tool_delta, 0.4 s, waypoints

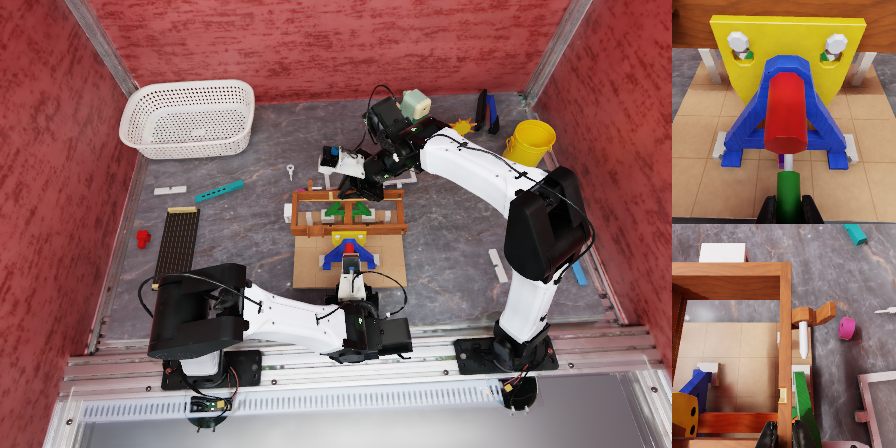R 0 681 460, -65 76 1, 0 -1 100, 7. L 14 759 290, 0 49 87, 100 -1 1, 13. Camera 831, -2 87 49, 100 2 0

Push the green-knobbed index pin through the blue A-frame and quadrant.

R500500500500500500493 L501497501501499502487
